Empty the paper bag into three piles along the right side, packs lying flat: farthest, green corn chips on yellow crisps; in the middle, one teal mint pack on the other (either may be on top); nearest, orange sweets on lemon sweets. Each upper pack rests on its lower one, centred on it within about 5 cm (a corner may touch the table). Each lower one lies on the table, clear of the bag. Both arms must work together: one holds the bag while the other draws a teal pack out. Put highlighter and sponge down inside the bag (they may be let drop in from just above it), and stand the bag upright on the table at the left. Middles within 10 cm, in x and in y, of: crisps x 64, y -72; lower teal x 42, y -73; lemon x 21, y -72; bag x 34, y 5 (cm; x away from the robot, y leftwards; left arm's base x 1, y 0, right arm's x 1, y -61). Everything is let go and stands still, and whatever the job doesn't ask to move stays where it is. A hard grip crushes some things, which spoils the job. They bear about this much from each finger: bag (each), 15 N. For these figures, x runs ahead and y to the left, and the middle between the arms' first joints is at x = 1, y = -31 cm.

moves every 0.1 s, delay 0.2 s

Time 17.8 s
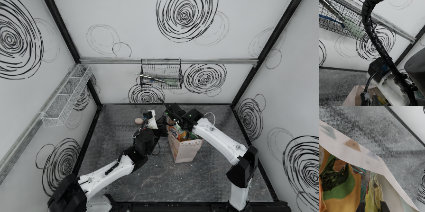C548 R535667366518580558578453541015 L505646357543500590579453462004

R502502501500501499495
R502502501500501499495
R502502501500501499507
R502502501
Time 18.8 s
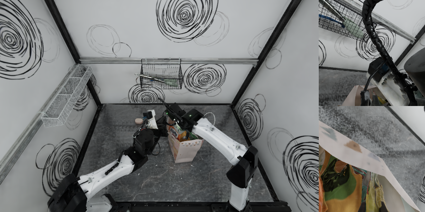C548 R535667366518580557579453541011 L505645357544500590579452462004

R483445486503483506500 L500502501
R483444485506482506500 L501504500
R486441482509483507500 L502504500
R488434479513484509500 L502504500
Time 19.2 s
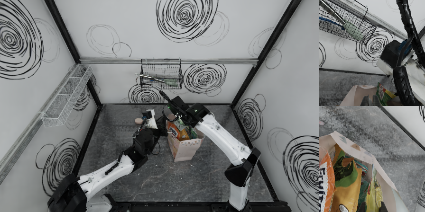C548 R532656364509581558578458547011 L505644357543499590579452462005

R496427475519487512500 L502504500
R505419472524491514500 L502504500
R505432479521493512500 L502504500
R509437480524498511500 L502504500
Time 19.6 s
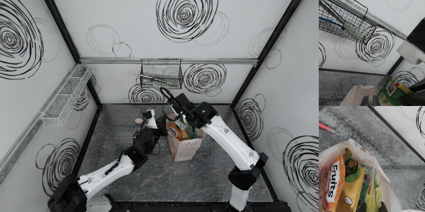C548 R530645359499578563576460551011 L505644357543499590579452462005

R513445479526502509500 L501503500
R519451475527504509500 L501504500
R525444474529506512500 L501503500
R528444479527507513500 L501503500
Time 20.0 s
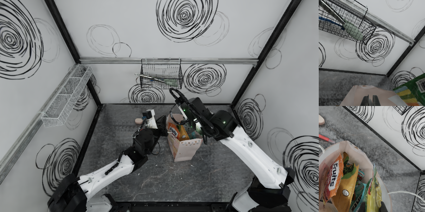C548 R535634351493567574578457546011 L505644357543499590579452462005

R533450481526508510500 L501503500
R536456483524508508500 L500503501
R538460482524508507500 L500503501
R527461487520506507500 L501503501
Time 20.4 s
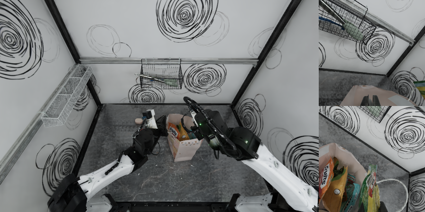C548 R544626343494551586583454533011 L505644357543499590579452462005

R530462489519506503500 L501503500
R534466492518507499500 L501503500
R542473490516507495500 L500503500
R533472491514505496500 L500503500
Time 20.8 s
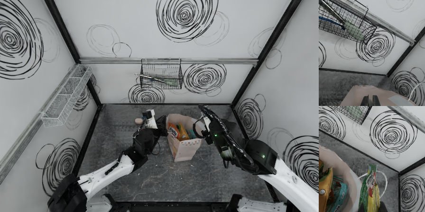C548 R554623338500540592585452521011 L505645357543499590579452462005

R536473494513507494500 L501502500
R538479498511508491500 L501502500
R540486499508509489500 L501502500
R541490499507509488500 L500502500
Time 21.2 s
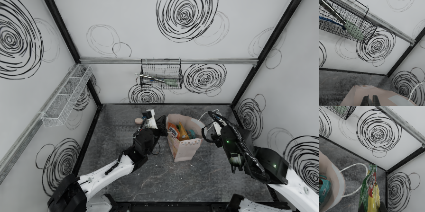C548 R565623336509533594582444512011 L505645357543499591579452462005

R540491499506509489500 L501502500
R538493500505509489500 L501502500
R537495501504509490500
R535498501503509490500 L501502500
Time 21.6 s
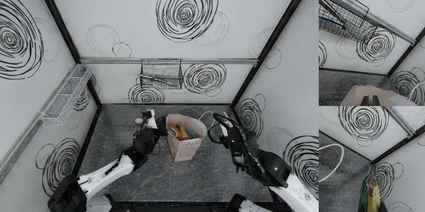C548 R579628336525533591574433504011 L504645357542499591579452462005

R535501501502509490500
R521493501504504494500
R519493502504503494500
R521496503504503495500
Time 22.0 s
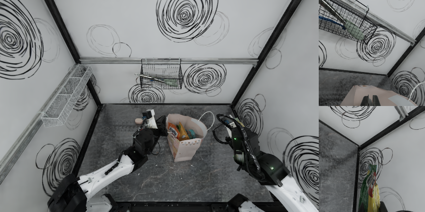C548 R592635336542534584565424499011 L504645357542499591579452462005

R528503502502506494500
R521497502503504495500
R517497505503502494500
R518499508503501494500
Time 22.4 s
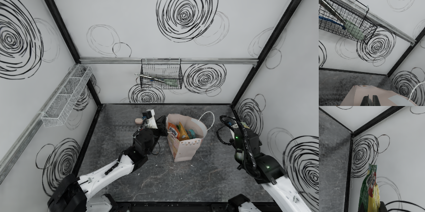C548 R601643336552537577560420498011 L504645357542499591579452462005

R523506509501503493500
R516499508502501494500
R513498511502499493500
R515500513502499493500
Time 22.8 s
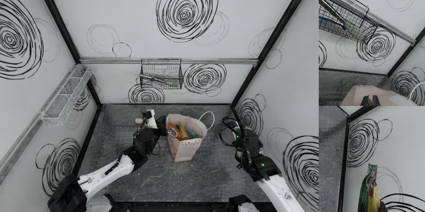C548 R610652336560540569555417500011 L504645357542499591579452462005

R520508514500500491500
R513502514501499493500
R512501515502497492500
R513500516503497492500
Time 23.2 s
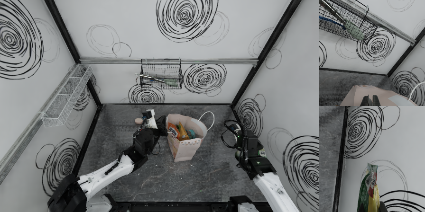C548 R617661337566542562551414505011 L504645357542499591579452462005

R519507515501498491500
R513501515501497492500
R512500515502496492500
R513500515503496491500
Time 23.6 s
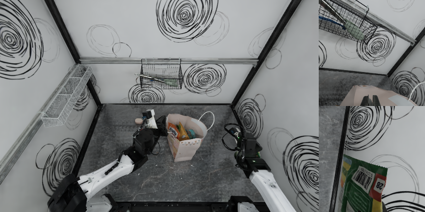C548 R623672338569545556547412511011 L504645357542499591579452462005

R516505514501497490500
R512501514501496491500
R509495514503495491500
R508489514505494492500
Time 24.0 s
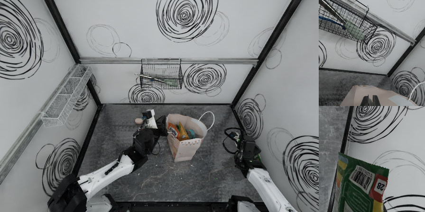C548 R629684337572547550543412521010 L504645357542499591579452462005

R508490513505495492500
R506490513504495492500
R504488514505495493500
R503485514505495493500
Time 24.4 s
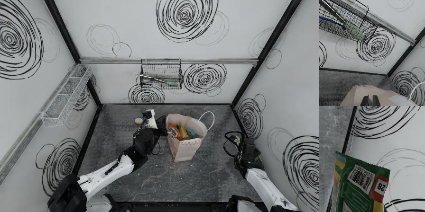C548 R632689337574547549540412524010 L504645357542499591579452462005

R504483514506495494500
R503483514506496494500
R503484513506496494500
R503485513505496494500
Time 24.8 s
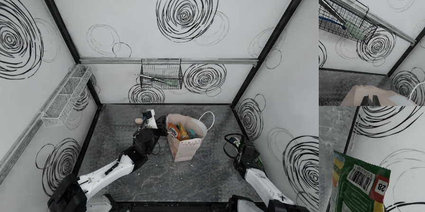C548 R633692336574546549538411527010 L504645357542499591579452462005

R502483513505496494500
R501480514506496495500
R500478514507496495500
R500478514507496495500
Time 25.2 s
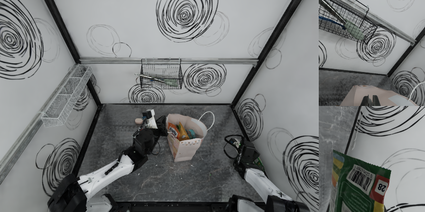C548 R634694336575547548537412528010 L504645357542499591579452462005

R500478513507496495500
R500479513507496495500
R499481511506497496500
R500484509505498497500
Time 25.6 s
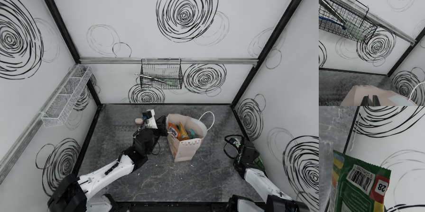C548 R634693337575545549535411528010 L504645357542499591579452462005

R499488506504498498500
R500490505503499499500
R499492504
R500494502
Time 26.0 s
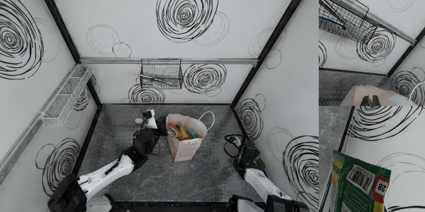C548 R634690339575541552532409526010 L504645357542499591579452462005

R500495501
R500497501
R500499500
hold
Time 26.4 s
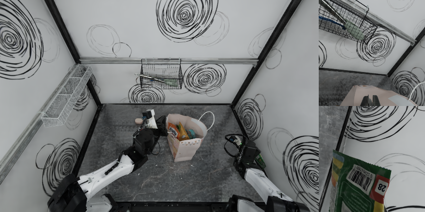C548 R635688339575540553532408524010 L504645357542499591579452462005

R500502499
R500502499
R500502499
R500502499
R499502499
R500502499
hold
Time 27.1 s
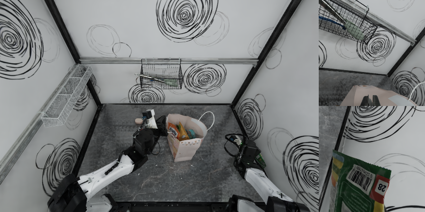C548 R635688340575540553532408524010 L504645357542499591579452462005

hold
hold
R487508499
R475516497
R471520495
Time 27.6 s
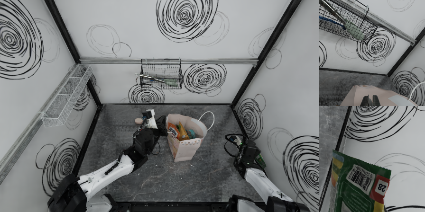C548 R634688339575540553532408524010 L504645357542499591579452462005

R479532489498503500500
R489539485498506500500
R487539484498506499500
R482532485500505499500
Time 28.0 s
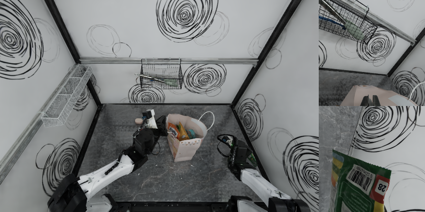C548 R625693341572540557532409525010 L504645357542499591579452462005

R480526487502505499500
R482528486502505499500
R486534484500505500500
R488538483499504501500
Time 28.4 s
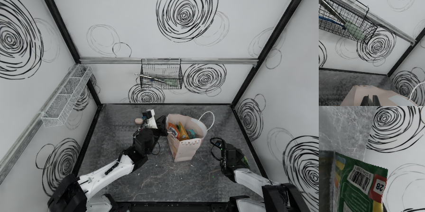C548 R617701340573540556531408525010 L504645357542499591579452462005

R492539483498504502500
R494540482497503501500
R498532482496503500540
R501524482495502500540
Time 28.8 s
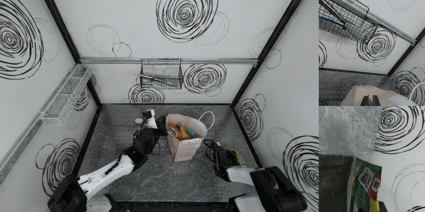C548 R612707339574538556532408521011 L504645357542499591579452462005

R503513484497502499523
R503508486497502499500
R498508482496501498500
R494508479495501498500
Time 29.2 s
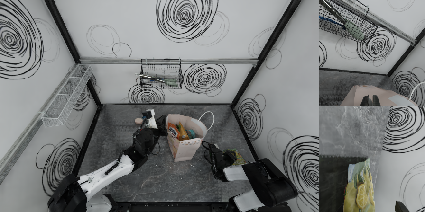C548 R611712338574540555534408521051 L504645357542499591579452462005

R489507474495502497500
R490505472496503497500
R492504473496504496500
R497503474496505495500
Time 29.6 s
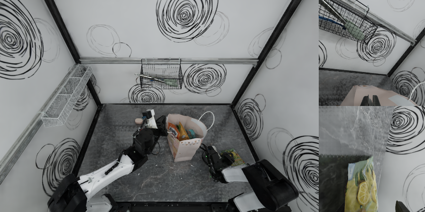C548 R606714336571542557535409523051 L504645357542499591579452462005

R501502475496506495500
R503502477496505494500
R505502477496504493500
R505502478496504492500
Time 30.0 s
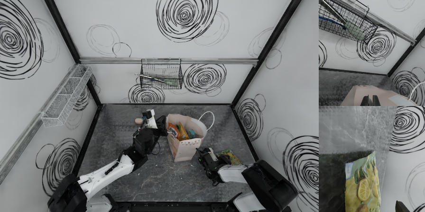C548 R600714333571543556538410522051 L504645357542499591579452463005

R506502479495503492500
R505501481495503492500
R508501483495503492500
R510501485495502491500
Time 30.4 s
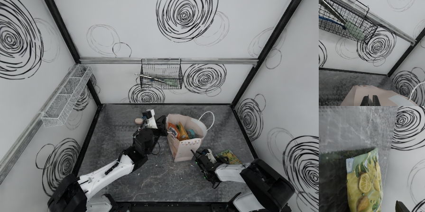C548 R598714330571544555539410521051 L504645357542499591579452463005

R512501485495502491500
R511501486495501490500
R511501487495501490500
R511500488495500490500
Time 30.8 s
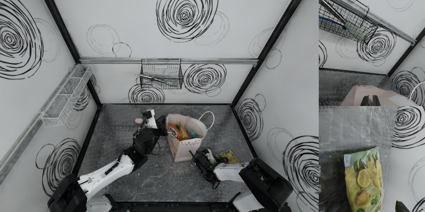C548 R597714329571544554541411519051 L504645357542499591579452463005

R510499490495500492500
R508499492497500494500
R506501494497500496500
R503501496498500498500
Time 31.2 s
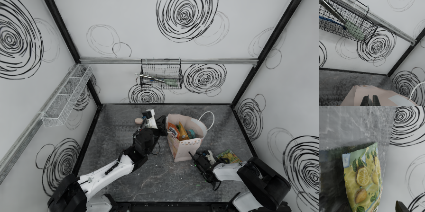C548 R599714328574541553536409521051 L504645357542499591579452463005

R501501498
hold
hold
hold
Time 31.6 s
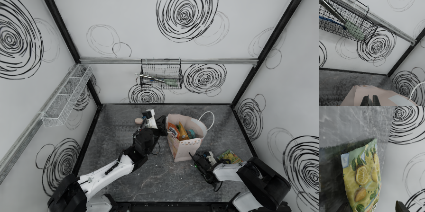C548 R600714326575540552533408523051 L504645357542499591579452463005

R494487497499500501495
R489473493499501501495
R496453502500504504494
R508440511500507507500
R521434509499507507500
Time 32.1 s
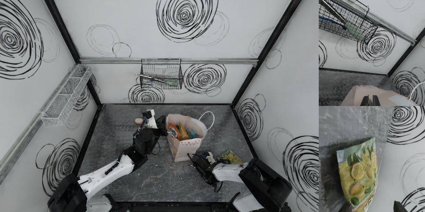C548 R598710326575540553532408525046 L504645357542499591579452463005

R523436506495504505500
R518438502493499504500
R515439501494497505500
R512437499496495506500
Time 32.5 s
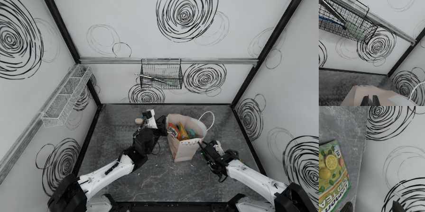C548 R604687329577541548540409515044 L504645357542499591579452463005

R509435498498494506500
R504434498500493507500
R499434497501491508500
R490435500503489511500
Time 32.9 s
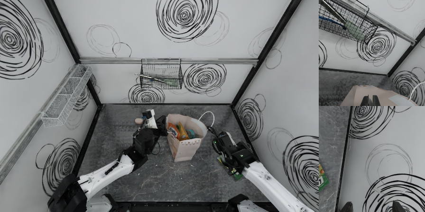C548 R609666329575544549543411513044 L504645357542499591579452463005

R483436503505488513500
R470442511505486516500
R460451518504485518500
R454466520502486519500
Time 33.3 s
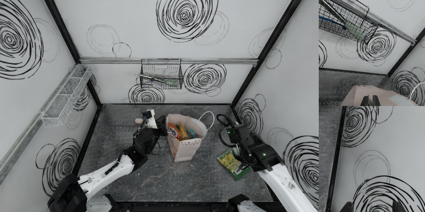C548 R607642330568545557549413510044 L504645357542499591579452463005

R454478518502488519500
R456485515501490520500
R470489507502493517500
R468490507502493518500
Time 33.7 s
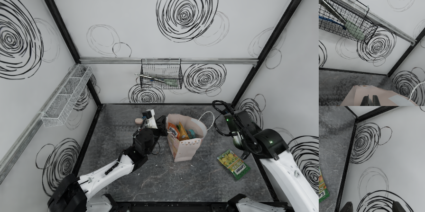C548 R593630338553553566559421516044 L504645357542499591579452463005

R463493508500492520500
R456491512500491521500
R452496513498492524500
R450501510496492525500
